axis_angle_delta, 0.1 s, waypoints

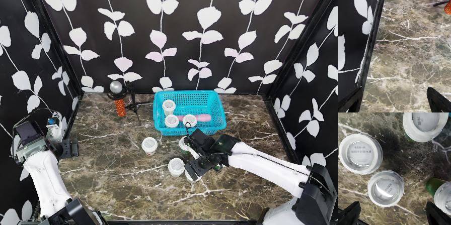R 219 -69 123, 23 13 -97, 57 -82 3, 93. L 258 455 190, 56 10 -82, 18 -98 0, 93. Camera -124 67 879, 64 -2 -77, 0 -100 2

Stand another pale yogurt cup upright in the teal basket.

right position: -0.8 0.4 -0.7; rotation: 0.22 0.63 0.75 2.3; gripper: 9.3
left position: 0.0 0.0 0.0; rotation: 0.46 0.52 -0.72 0.6; gripper: 9.4
